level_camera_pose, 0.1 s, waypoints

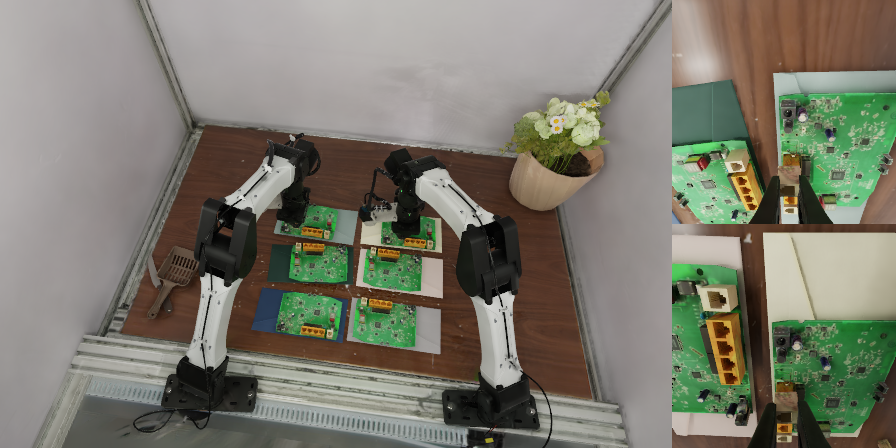R 187 904 547, 1 100 -1, 11 1 99, 15. L -90 900 577, 1 100 -1, 18 1 98, 15. Camera 959, 1 84 54, 100 -2 0
R547726387501600499511501599015 L477725394501600499518501598015

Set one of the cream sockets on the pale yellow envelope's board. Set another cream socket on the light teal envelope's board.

R547726387501600498512501599012 L478725395500600499516501599012
